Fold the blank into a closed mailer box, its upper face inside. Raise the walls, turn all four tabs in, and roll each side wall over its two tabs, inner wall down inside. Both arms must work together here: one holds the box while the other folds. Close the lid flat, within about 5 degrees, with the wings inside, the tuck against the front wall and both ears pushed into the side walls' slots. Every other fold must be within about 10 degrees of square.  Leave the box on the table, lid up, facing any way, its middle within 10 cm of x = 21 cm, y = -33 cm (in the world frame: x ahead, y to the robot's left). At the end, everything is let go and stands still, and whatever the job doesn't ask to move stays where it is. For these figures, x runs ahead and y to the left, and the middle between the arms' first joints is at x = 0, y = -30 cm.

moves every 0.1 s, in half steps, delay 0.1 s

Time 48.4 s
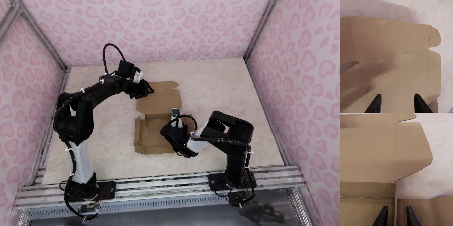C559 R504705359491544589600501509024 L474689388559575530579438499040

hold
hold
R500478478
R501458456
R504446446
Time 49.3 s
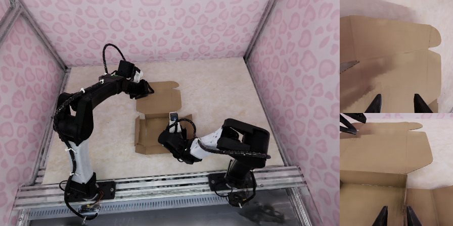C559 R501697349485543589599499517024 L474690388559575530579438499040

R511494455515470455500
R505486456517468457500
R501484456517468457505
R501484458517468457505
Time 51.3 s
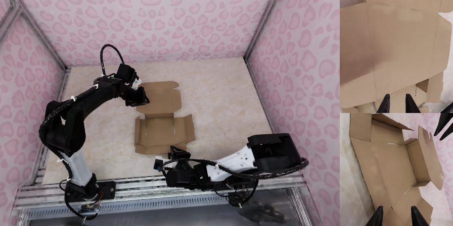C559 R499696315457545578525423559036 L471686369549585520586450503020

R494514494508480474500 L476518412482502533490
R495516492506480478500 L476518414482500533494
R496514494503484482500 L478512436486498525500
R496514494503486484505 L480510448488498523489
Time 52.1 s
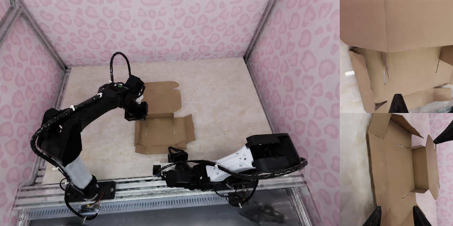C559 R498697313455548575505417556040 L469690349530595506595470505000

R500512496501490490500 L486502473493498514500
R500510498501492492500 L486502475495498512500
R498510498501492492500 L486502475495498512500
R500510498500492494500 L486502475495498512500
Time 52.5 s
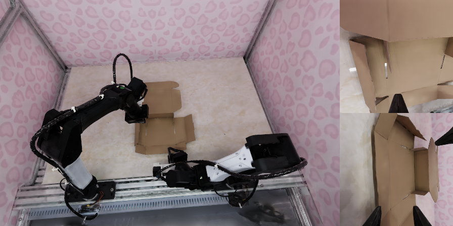C559 R498698313454549574500416555040 L469690346526597504597474505000

R500510498500494494500 L488502477495498510500
R500510498500496496500 L487502485495498508500
R500510500 L487500489497496508500
R500508500 L488500493498498506500
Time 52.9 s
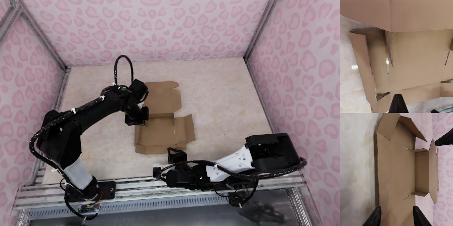C559 R498698313454549574497416554040 L469690343523597502597477505000

R500506500 L488500495500498506500
R502506500 L490498495
R502506500 L490498495
R502504500 L492498495
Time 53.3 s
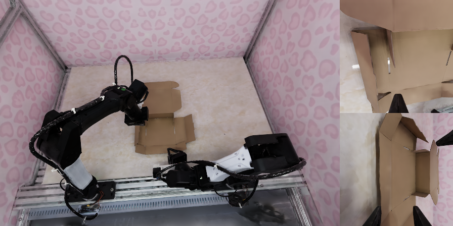C559 R497699312453549573496416554040 L468691343522597502597478506000

L494500496
L496500498
hold
hold
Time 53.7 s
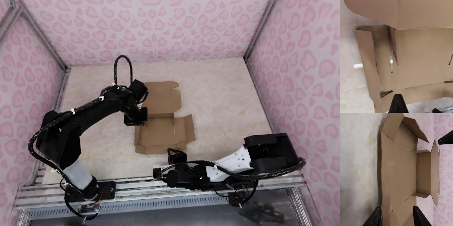C559 R497699312453550573496416554040 L467690343521598502598479506000

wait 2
R502518504
R503534508
R503542512
R495532512
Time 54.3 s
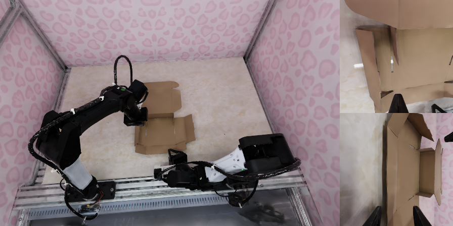C559 R498702313454550573494416554040 L467690343521598502598479506000

R485508515499498508500
R483496519497498510500
R490498525
R490498527
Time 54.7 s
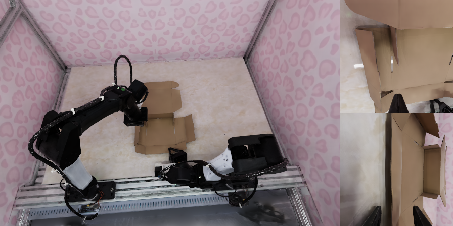C559 R499706316454550573495416555040 L467690343521598502598479506000

R489492521
R489486515
R491482509500496500494 L498522496
R491478507500496502494 L495544490
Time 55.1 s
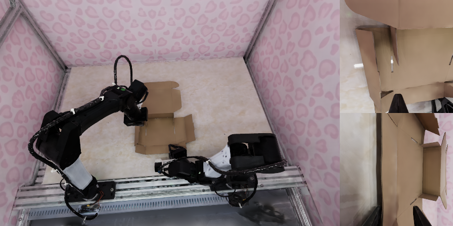C559 R499706320454551573495417555039 L467691342521598502598479506000

R491486507500498502483 L493560489
R493498510500498500486 L498558498
R494506506500500500483 L501536510504500496500
R492510501500500502489 L501518516506500496500
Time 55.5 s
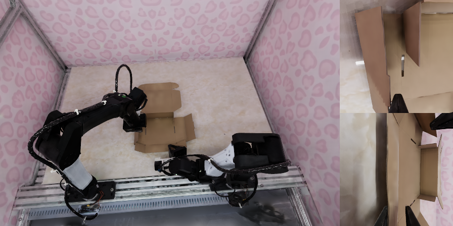C559 R498705321454551573495417555019 L465699338519598499598481507000

R492510495500500502484 L497510516
R492506495502500504490 L493510510
R496504496 L470506504
R496504496 L450502505
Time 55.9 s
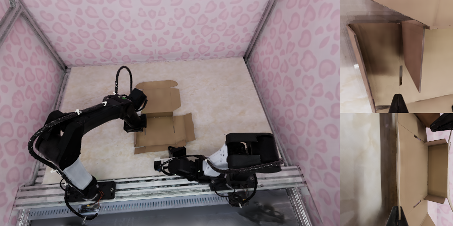C559 R498707321454551573495416555002 L465700339520598501598480506000

R496498496494498502500 L432498503
R496496498488500501500 L430496501
R496496498488500501500 L452500499
R494494500478500500500 L462504495498506498500
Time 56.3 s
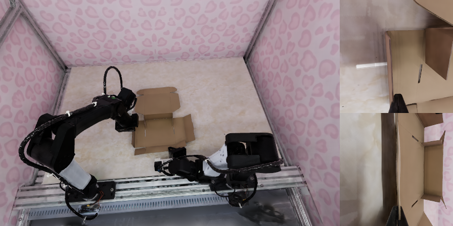C559 R498707321454552572494418556002 L454700340520598503598480509000

R494494502470500500500 L466506496498508498500
R494490504458500499500 L474506494498506498500
R496492504450500499500 L484502497
R498498500444498496500 L498500496
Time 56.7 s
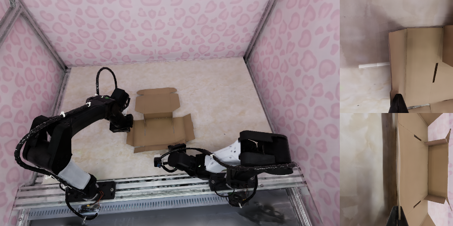C559 R498705322454561565495426567002 L449701340520598503598480508000

R498502496440498494500
R499504492438496494500
R499502488438496494500
R499502486436496496500
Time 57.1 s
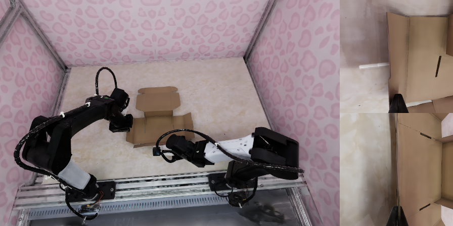C559 R497704326456576548495445583002 L449701340520598503598480507000

R499502486436494496500
R499504486436494496500
R501504484436494496500
R499502480436492496500
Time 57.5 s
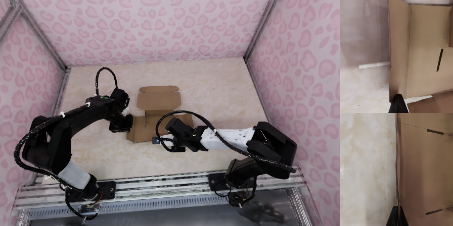C559 R497704328457586526497470595002 L449701339521598502598479506000

R501502482436492496500
R502500478452492497500
R502498472468492498500
R502494470480492499500
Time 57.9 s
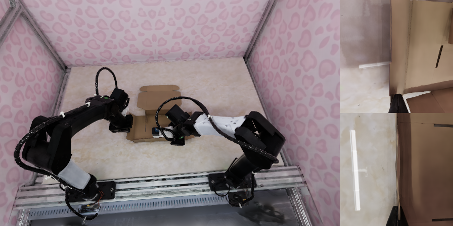C559 R497705330458591506497492600002 L449701339521598502598479506000

R500494476486494499500
R497492482490496501500
R497492486492496501500
R497492488492496501500
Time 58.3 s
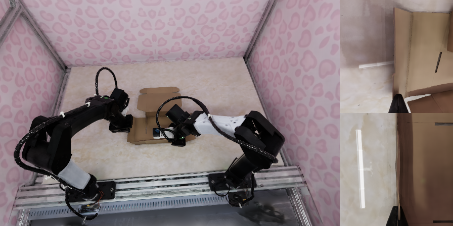C559 R498705327459591500495498600002 L449701339521598502598479506000

R496494494
R496496498
hold
hold
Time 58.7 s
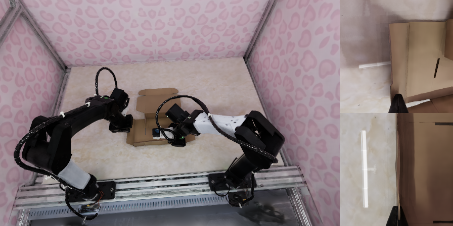C559 R498704326459591496494501600002 L449701339521598502598479506000

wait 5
L506490474501500490500
L514480447502500478500
L519468427502500470500
L529468426504498464500
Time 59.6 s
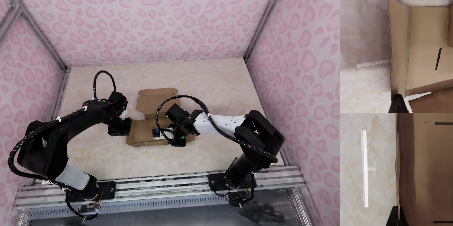C559 R498704326459591496493501600002 L449700333525597501597475506000

L535478426505498460500
L537490424503500460500
L556508448502500470500
L576522475503500480500
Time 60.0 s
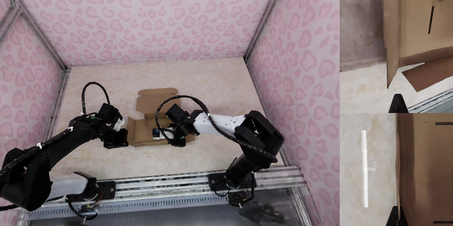C559 R498704326459591496493501600002 L450698320538592502592462507000

L579528495503500486500
L547518521505496490500
L517506541505492492500
L506498553504494494500
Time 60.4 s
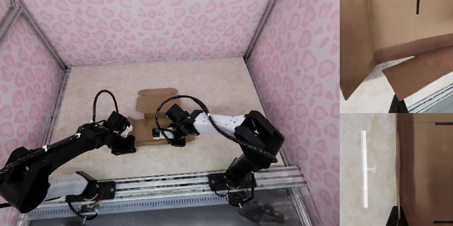C559 R497704326459591496493501600002 L459702315544590501590456505000

L504494556504498494500
L518490565507502492500
L523488568509504493500
L524490554508506495500
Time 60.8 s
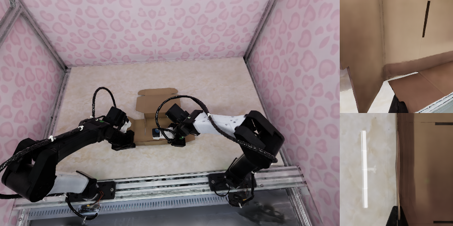C559 R497704326459591496493501600002 L458703322544590501589456510000

L529490546508506495500
L529490540506506494500
L531492540506504494500
L534490536506504494500
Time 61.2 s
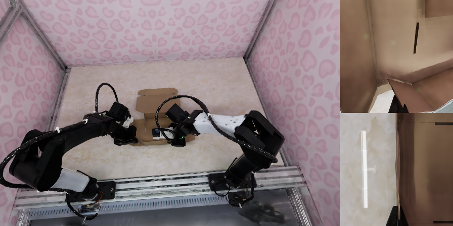C559 R497704326459591496493501600002 L460703327544590501589456509000

L532490530506504494500
L534490526506502494500
L531492522504502496500
L529494520504502496500
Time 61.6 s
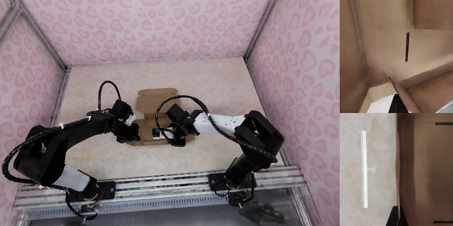C559 R497704326459591496493501600002 L462703329545589502589455508000

L529494522
L525494520
L525494520504500496500
L521492519504500496500
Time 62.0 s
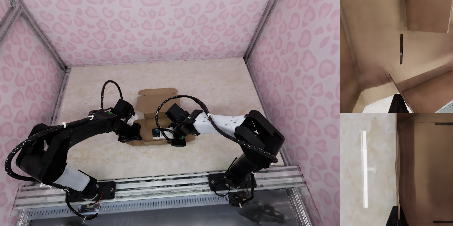C559 R497704326459591496493501600002 L464703330545589501589455507000

L519492519504500496500
L517492517506500496500
L517494517504500496500
L517494515504502496500
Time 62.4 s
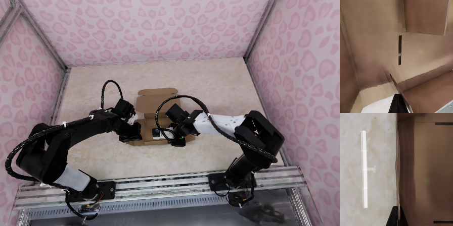C559 R497704326459591496493501600002 L465703330545589502589455508000

L515494515
L509496511
L506498504
hold
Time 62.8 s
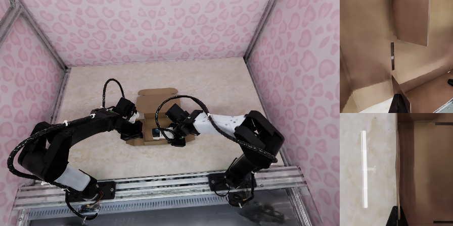C559 R497704326459591496493501600002 L466702332546589503588454507000

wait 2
L488496497
L476492496
L454462503501500488514
L435432508502500476512
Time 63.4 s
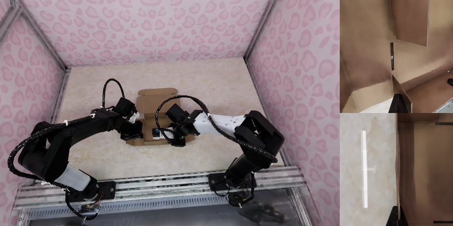C559 R497704326459591496493501600002 L466702332547588503588453506000

L426430523504500472519
L434442529504506470510
L442462530502512472516
L442476528500514472511
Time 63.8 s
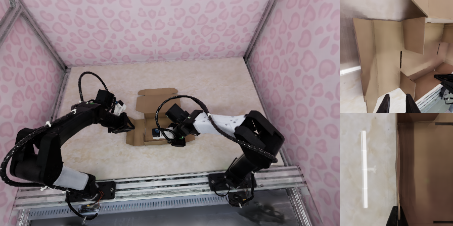C559 R497704326459591496493501600002 L453693340557582508581442510023

L452494525500514472514
L464504524500512474509
L485514507499512480505
L500516496501510486500
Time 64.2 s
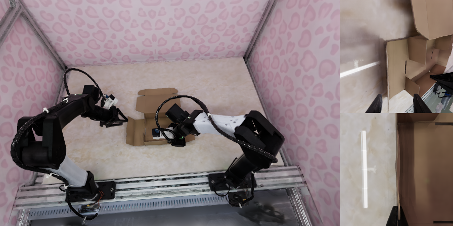C559 R497704326459591496493501600002 L445692347566575508575434508039

L515518491503508490500
L523524492502504494500
L533540490
L541548487494502496500
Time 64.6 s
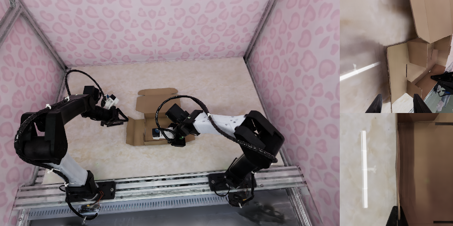C559 R497704326459591496493501600002 L446695349569572507572431504039

L527544490494500496484
L507536492496498496484
L494526494498496498479
L491520489498498498487
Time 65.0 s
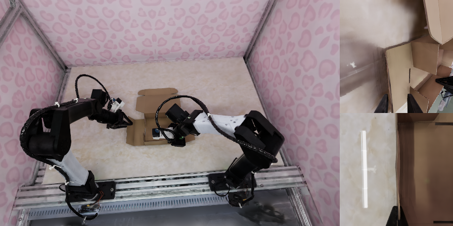C559 R497704326459591496493501600002 L450701348569572505572430503021

L487518487496498498481
L485520487494498498487
R496498500 L491516483494500496500
R494498500 L495512482
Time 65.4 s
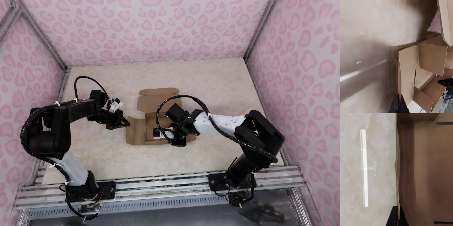C559 R498705326460591497494501600002 L448703349569572507572431504001

R494498500 L499494482496500506500
R494498500 L503478482495500514500
R494498500 L509464485494500522499
R494498500 L513452489496500528499
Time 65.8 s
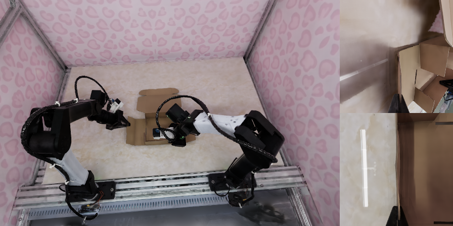C559 R498705326460591496494501600002 L448703349568573506573431505001

R496498500 L519448489496500530499
R496498500 L523452488494498532499
R496498500 L527460486492498532499
R494498500 L527466486492496534499
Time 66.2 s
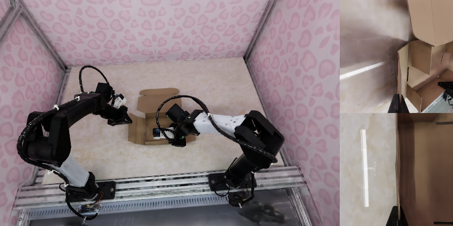C559 R498705326460591496495502600002 L453695349555583505583445505001

R494496502 L525472486494496534499
R494496502 L523478486494496536499
R494496502 L521486487494496536499
R496498500 L519492489493496538499
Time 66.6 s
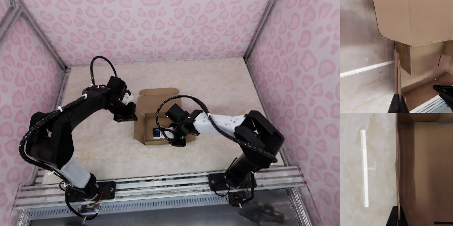C559 R498704326459591497494501600002 L460689350543590505590457505001

L513502487491496539499
R504500496 L509508487491496539499
R506502496 L495508486492496532499
R504500498 L495508486492496530499
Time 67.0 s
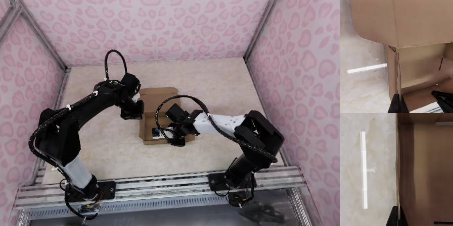C559 R497704326458591497494501600002 L465688350528596504596472505001

L497506488492496530499
L499504490494498526499
L495504490495498518514
L493502487495498510511
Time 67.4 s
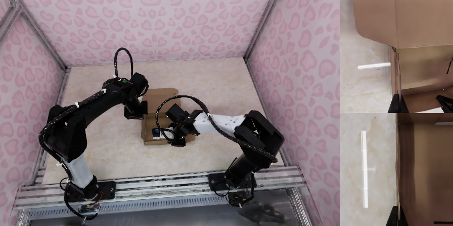C559 R497704326459591496494501600002 L466688350517598502598483506001

L499500492498498500519
L501498492497498492510
R504502498 L500500494498498494506
R504502498 L503498492499498490512
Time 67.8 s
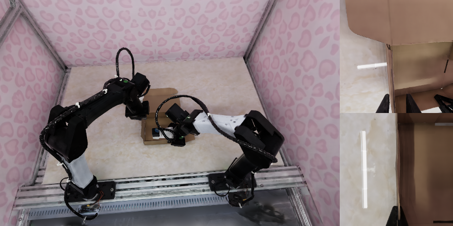C559 R497704326458591496493501600002 L468688349518598502598482506021

R504502498 L505498492499498486512
R504502498 L501498490499498488507
R504502498 L497494492499498492500
R504502498 L490490493
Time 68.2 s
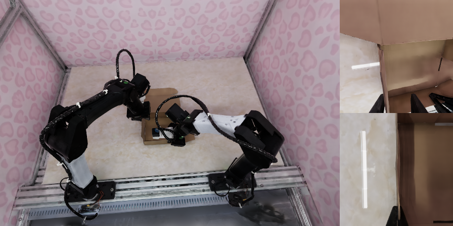C559 R497704326458591496493501600002 L470689349524597501597476506033

R504502498 L490490493
R504502498 L488490493
R504502498 L488490495
R504502498 L488492495
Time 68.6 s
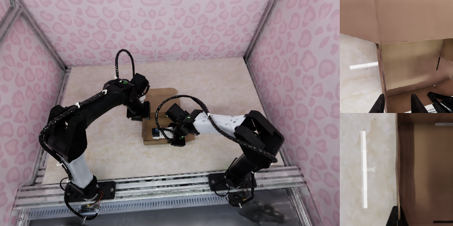C559 R497704326458591496493501600002 L471688349525597501597475506033

R504502498 L490498495
R504502498 L492504493
R504502498 L496504496
R504502498
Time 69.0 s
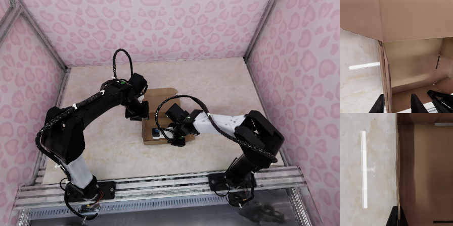C559 R497704326458591496493501600002 L470688348526597501596474507033

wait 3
L510500507
L521502511
L531506512
L539514515
L541528509
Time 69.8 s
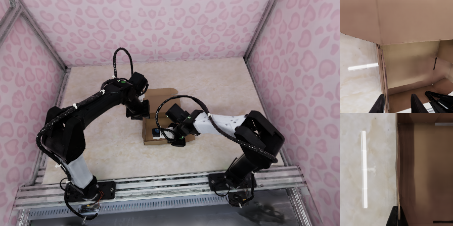C559 R497704326458591496493501600002 L471687349526596502596473507033

L540536507
L534540508
L529540512
L519544509
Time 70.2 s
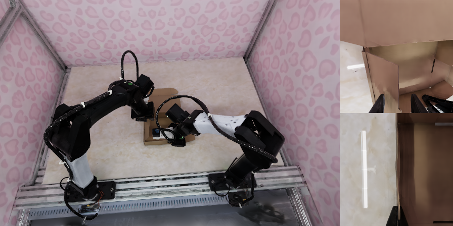C559 R497704326458591496493501600002 L476690349526597501596474507033

L512552507
L504554502
L498554502
L496548502
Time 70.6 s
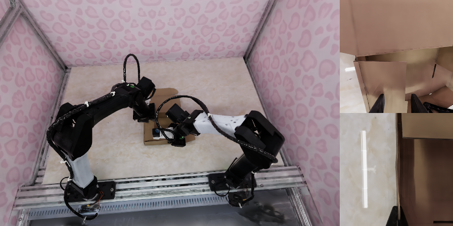C559 R497704326459591496493501600002 L477694350527596502596473507033

L492544501
R500500500500500500514 L494538500
R500500502500500500514 L494534500
R500500500500500500524 L492498497498500504510
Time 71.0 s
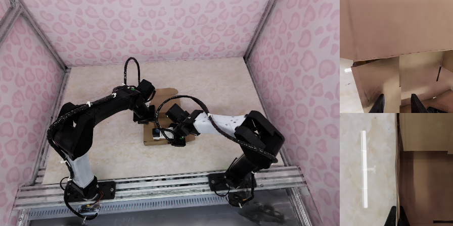C559 R497704326459591496493501600009 L476697349527596502596473507033

R498500500500500500514 L490466497498500504510
R498500500500500500507 L490464497498500504506
R512474503 L488466499509500509507
R524446504 L484476497519498515507
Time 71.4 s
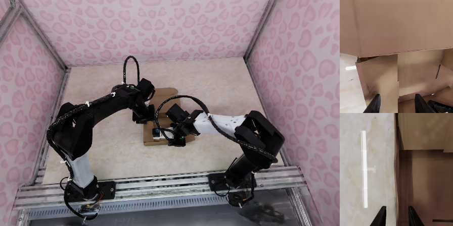C559 R497704326459591496493501600028 L476696349526596501596474508043

R528434502 L482486493523498520500
R536438500496512502500 L485496483531496522500
R547456491486524499500 L489504479539494523500
R560472480476536498492 L489504479547492523500
